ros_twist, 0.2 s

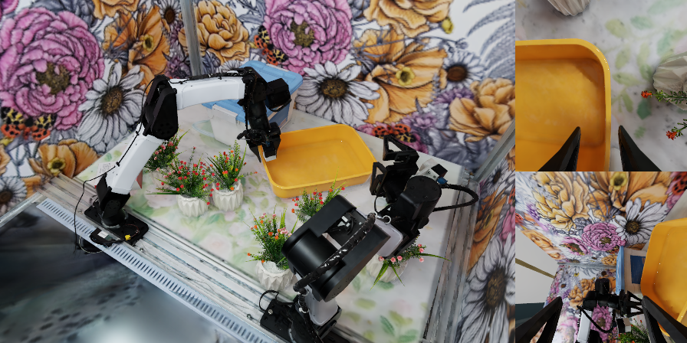R 374 -304 270, 80 60 9, 9 3 -100, 94. L 373 9 109, -8 -30 -95, -69 71 -16, 46. Camera -265 -341 810, 59 35 -73, 51 -86 0

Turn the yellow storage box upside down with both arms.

right_twist: {linear: {x: 0.000, y: 0.000, z: 0.000}, angular: {x: 0.00, y: 0.00, z: 0.00}}
right_gripper: {position: 0.095}
left_twist: {linear: {x: -0.001, y: -0.003, z: -0.092}, angular: {x: 0.01, y: 0.02, z: 0.00}}
left_gripper: {position: 0.046}
